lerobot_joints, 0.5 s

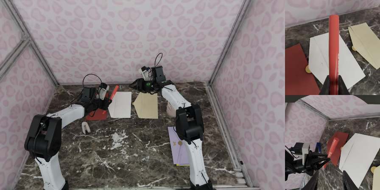R joints 16 133 116 -21 -49 29, 542 -10 196, 28 87 -41, 37 -49 -79, 41. L joints -13 113 74 -2 18 3, 506 139 110, 63 -45 -63, -46 -87 18, 14. Camera -106 -57 917, 63 -1 -78, -2 -100 0
{"right_j1.pos": 16.3, "right_j2.pos": 133.0, "right_j3.pos": 116.5, "right_j4.pos": -20.6, "right_j5.pos": -48.7, "right_j6.pos": 29.4, "right_grip.pos": 45, "left_j1.pos": -12.5, "left_j2.pos": 113.2, "left_j3.pos": 74.3, "left_j4.pos": -2.2, "left_j5.pos": 17.7, "left_j6.pos": 2.7, "left_grip.pos": 15}

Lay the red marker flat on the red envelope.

{"right_j1.pos": 13.4, "right_j2.pos": 128.5, "right_j3.pos": 120.8, "right_j4.pos": -42.9, "right_j5.pos": -37.9, "right_j6.pos": 8.5, "right_grip.pos": 47, "left_j1.pos": -10.6, "left_j2.pos": 122.0, "left_j3.pos": 84.6, "left_j4.pos": -17.2, "left_j5.pos": -2.1, "left_j6.pos": -7.4, "left_grip.pos": 10}
